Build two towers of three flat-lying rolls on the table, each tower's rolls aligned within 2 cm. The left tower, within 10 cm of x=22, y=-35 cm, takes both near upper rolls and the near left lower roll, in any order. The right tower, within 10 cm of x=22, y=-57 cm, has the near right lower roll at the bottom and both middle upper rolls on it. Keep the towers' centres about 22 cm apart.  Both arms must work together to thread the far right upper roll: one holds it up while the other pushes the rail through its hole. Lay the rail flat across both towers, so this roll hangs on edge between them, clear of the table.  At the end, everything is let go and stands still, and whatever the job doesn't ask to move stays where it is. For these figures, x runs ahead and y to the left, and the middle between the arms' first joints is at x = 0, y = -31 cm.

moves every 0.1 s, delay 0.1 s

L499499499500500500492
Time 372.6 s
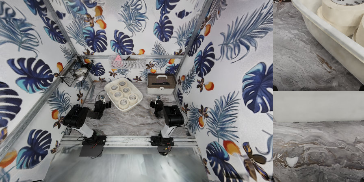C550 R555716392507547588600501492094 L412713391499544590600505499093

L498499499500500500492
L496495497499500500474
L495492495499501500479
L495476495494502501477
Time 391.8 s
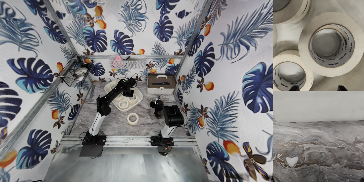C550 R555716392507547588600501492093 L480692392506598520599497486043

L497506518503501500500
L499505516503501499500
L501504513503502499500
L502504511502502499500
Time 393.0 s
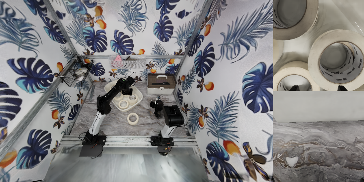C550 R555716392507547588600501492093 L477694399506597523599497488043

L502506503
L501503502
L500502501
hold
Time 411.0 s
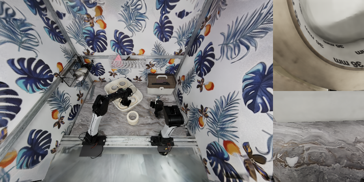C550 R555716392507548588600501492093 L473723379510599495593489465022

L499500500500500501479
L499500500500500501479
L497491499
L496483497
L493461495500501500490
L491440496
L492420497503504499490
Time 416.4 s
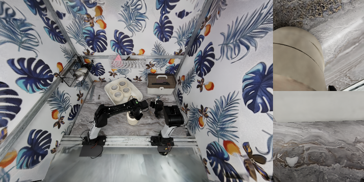C550 R555716392507548588600501492093 L500706337504600496580495441022

L498497497
L498498497
L499498497
L500498498
L500498498
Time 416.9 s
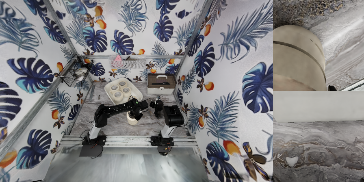C550 R555716392507548588600501492093 L500706336503600496580495441022

L500498498
L500498499
L500498500
L501498500
L501498500
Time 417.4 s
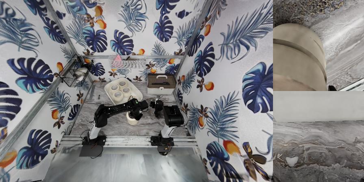C550 R555716392507548588600501492093 L499706336502600495580496441022

L501498501
R500493500498498499491 L501500501
R500487500496496498491 L501503501
R499471500493492496473 L501503500501500500525
R498458503491489495478 L501504500501500500525
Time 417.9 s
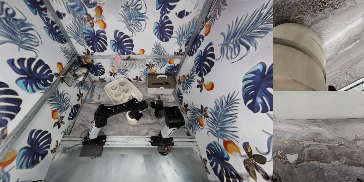C550 R556713392505550586600500494074 L499705336503600495580495441024

R498464501490489495489 L501504501501500500521
R492472495484486494482 L501498501
R486483489477483492482 L500492501
R487492488480486494490 L501492501
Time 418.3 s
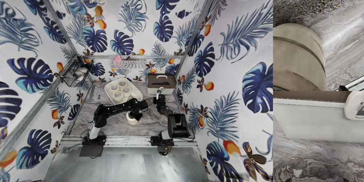C550 R555699395500553585600495503051 L499704336503600496580495441046

R476496487482486494500 L498480502
R465506484481485493500 L494471502501500499500
R465506487483486494500 L493472502
R463504491485487493500 L482475502503502499500
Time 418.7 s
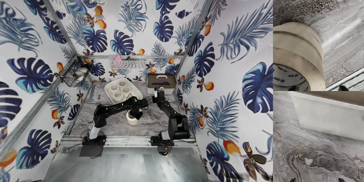C550 R548695393493566575598491517046 L499697336505600497580494441046

R464508491484488493500 L472481505505502499500
R463509491484488492500 L468488507505502499500
R463508492485488492500 L464493511507502498500
R465507492485489492500 L464498515508503497500
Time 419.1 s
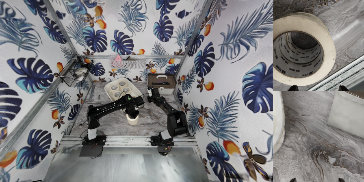C550 R534695392486575564594490533046 L491688335509600500580493440046

R465507492486489492500 L462502515509504497500
R464506492485489491500 L463501517510504496500
R464506491485489491500 L465500518511505495500
R465506491485489491500 L466500518511505496500
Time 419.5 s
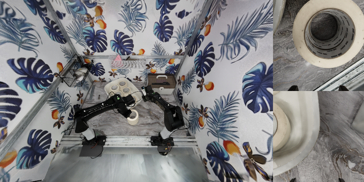C550 R521696392483583553588489546046 L476685337513599506579493439046

R465507489485488491500 L466500518510505496500
R464508488484488490500 L466500517510505496500
R467508488485488490500 L469501516509505497500
R466508487484488490500 L478502513507505498500
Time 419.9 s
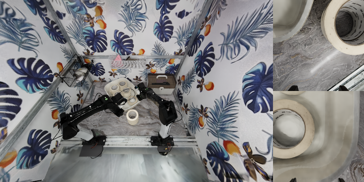C550 R507696392482590541581490558046 L462683340519597514578494437046

R466508485483488490500 L487503512506505499500
R469508486484488490500 L492506511504505499500
R472509484484488491500 L497508509502504500500
R479509482485490491500 L501507508502503500500
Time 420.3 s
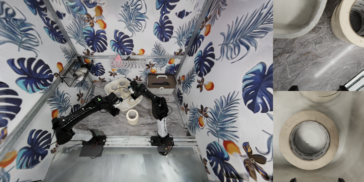C550 R493697393485594530573491568046 L455681342521596519576496435046

R483508483486491492500 L505507507
R487508483487492493500 L505508506
R490508483488493494500 L504508506
R493508484489494495500 L504507506
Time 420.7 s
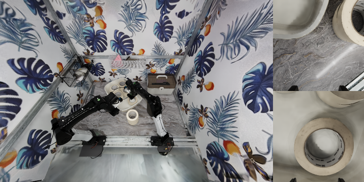C550 R486698392488597521567493574046 L455681342521596520575497434046

R494507485490495495500 L504505506
R494507486491495496500 L503504505
R493507486491495496500 L502505503
R493507486491495496500 L500505502
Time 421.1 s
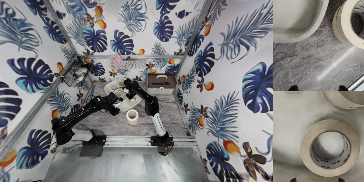C550 R483698391489598517565494576046 L456682343522595521574497433046

R493507487492495496500 L500504500
R497507487492496496500
R501507486493497497500
R502507487493497497500
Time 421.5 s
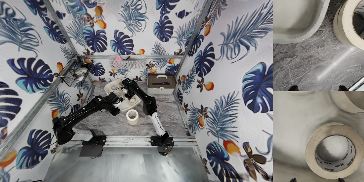C550 R481698391490599514563495578046 L456683344522595520574497433046

R502507488494497497500
R502507489494498497500
R501506490495498498500
R500505492496498499500
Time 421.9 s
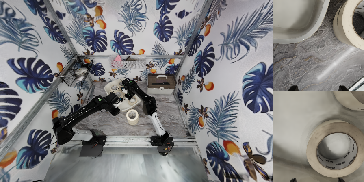C550 R481698390491599512562496578046 L456683344522595520574497433046

R500504494497498499500
R500503496
R500503498
hold
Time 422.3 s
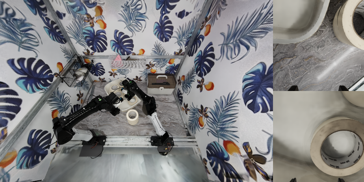C550 R481699388492599509561498579046 L456683344522595520574497433046

hold
R500498501
R500498502
R500498501
R500498501
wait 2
R499514501498501499500
R497529501496501497500
R496540501494500495500
R497537501495501496500
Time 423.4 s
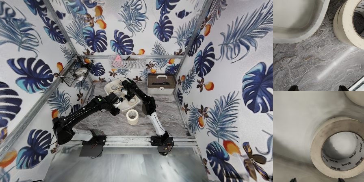C550 R481704388494600506561499580046 L456683344521596520574497433046

R498533500497501497500
R498523501
R498521501500501500500
R498517501
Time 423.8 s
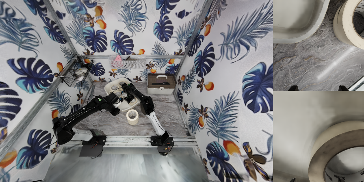C550 R480714388497600502560500580046 L456683344521596520574497433046

R497513502
R498513500
R499511500
R499511499
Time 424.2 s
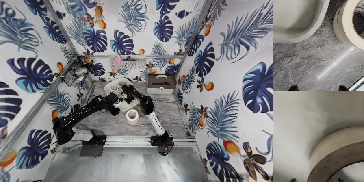C550 R480718389496600503560500580046 L456683344521596520574497433046

R500510499
R500510499
R500507499
R500505499
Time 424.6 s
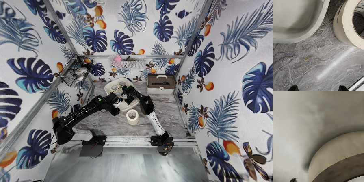C550 R480721389496600503560500580046 L456683344521596520574497433046

R501504498
R502504497
R502503497
R502503496
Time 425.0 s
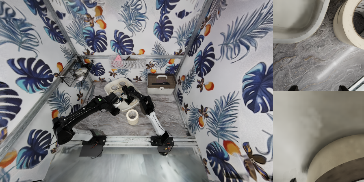C550 R479722389495600504560500580046 L456683344521596520574497433046

R502501497
R501500498
R500498500
R499496501
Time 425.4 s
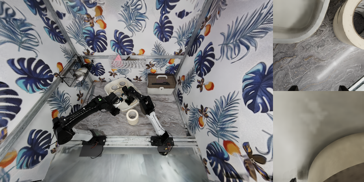C550 R480723388497600502561500580046 L456683344521596520574497433046

R499496501
R499496501
R499496501
R500496501
R500496501
R500497501
R500497501
R500497501
R500497501
R500497501
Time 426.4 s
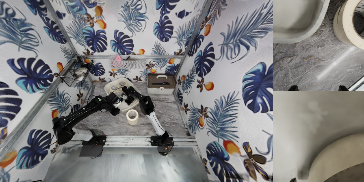C550 R480723388496600502561500579046 L456683344521596520574497433046

R500498501
hold
hold
hold
R500499500500500499460
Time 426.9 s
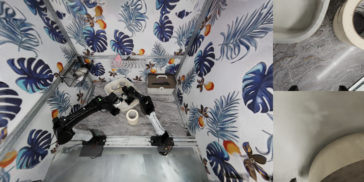C550 R480723388496600503561500579046 L456683344521596520574497433046

R500499500500500499460
R500499500500500499476
R500499501500500500477
R499500501500500500477
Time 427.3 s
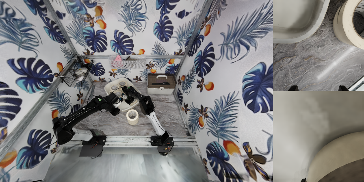C550 R480722388497600503561500579024 L456683344521596520574497433046

R499492501
R500485501
R500473500501500500490
R502468498500500500490
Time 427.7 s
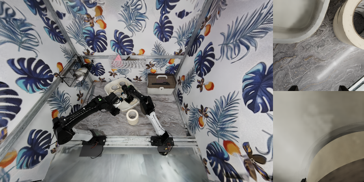C550 R479718389495600505561499579024 L456683344521596520574497433046

R503466495500500500490
R504462495502500501490
R504462494503500503490
R504457495505500504490
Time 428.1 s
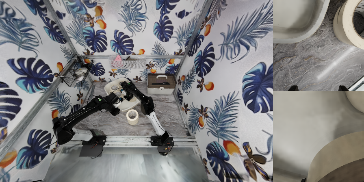C550 R479706390493599507561499579024 L456683344521596520574497433046

R502462498506500505490
R500457499508500506490
R501456499509500507490
R501456499509500507490
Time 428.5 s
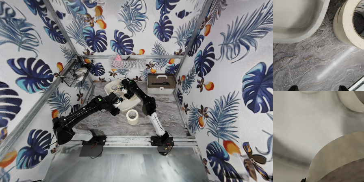C550 R480695389489599512561497579024 L456683344521596520574497433046

R511462490506500504490
R520471482502500501490
R529489474496500497490
R533503472493500494490
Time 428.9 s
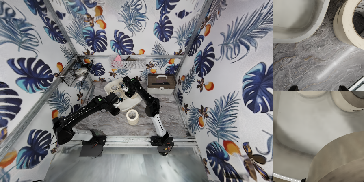C550 R483683385485597517561495579024 L456683344521596520574497433046

R535514472491500492490
R525515481493499494490
R526513481494499495490
R528512479494499495490
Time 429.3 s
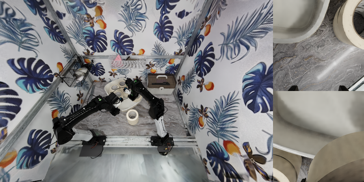C550 R492684375492599509561498579024 L456683344521596520574497433046

R533513473493499495490
R525508482496499497490
R525509481
R527512479
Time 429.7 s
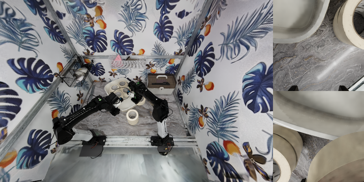C550 R500687368496600503561500579024 L456683344521596520574497433046

R532515474
R523510483
R521510485 L501501506
R522514484 L502501511
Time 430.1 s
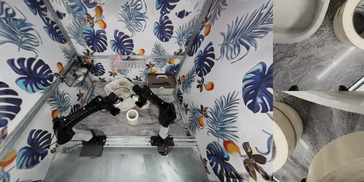C550 R510689359497600502561500579024 L456683344521596520574497433046

R530519476 L504501516
R523514482 L504498515
R522513483 L509495525504502496500
R523515481 L512494535505502495500
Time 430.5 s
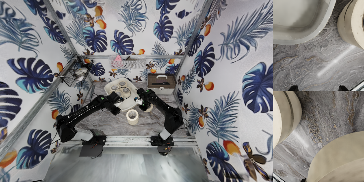C550 R518691352497600503562500579024 L456686346518597518575498434046

R530519474 L515496545506503495500
R524514480 L514496536505503495500
R521514481 L515495536506504495500
R522517480 L515494539506504494500
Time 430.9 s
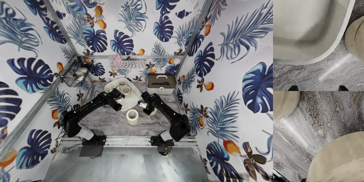C550 R526694345496600505562499579024 L458688356519596519576498435046

R528522473497498499490 L517494548506504494500
R523517478497498499490 L514495539506503495500
R516522484498498500490 L514496539506504495500
R513529487498498500490 L515495540506504495500
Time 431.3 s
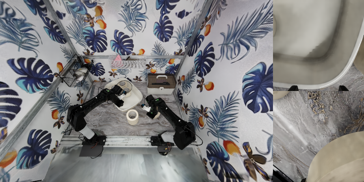C550 R534697338496600505562498579024 L461690368521595521575498434046

R514538485497498500490 L516495549506504495500
R510530490 L513496540505503496500
R504530496 L513497538505503496500
R499533501 L513496539505503496500
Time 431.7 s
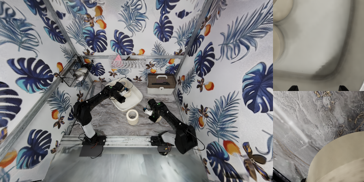C550 R538706334497600503562499579024 L464692380523594523575498433046

R498540501 L515496547506503495500
R499533500 L511497538505503496500
R498528501 L511499538505503496500
R498524502 L512498539505504496500
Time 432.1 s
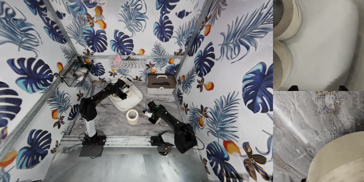C550 R538714333497600503561499579024 L467693391525593526574499433046

R499526500 L515497547505504495500
R500523498 L510498537504503496500
R501519497 L508500532503503497500
R501515497 L507500527502503497500
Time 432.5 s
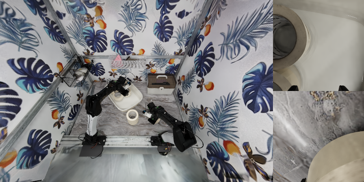C550 R537718334496600505561498579024 L471694403527592529574499432046

R501514497 L509498530503503497500
R502514495497499500490 L507500526502503498500
R502514494496499500490 L505501520501503498500
R502514493496499500490 L503500515501503498500
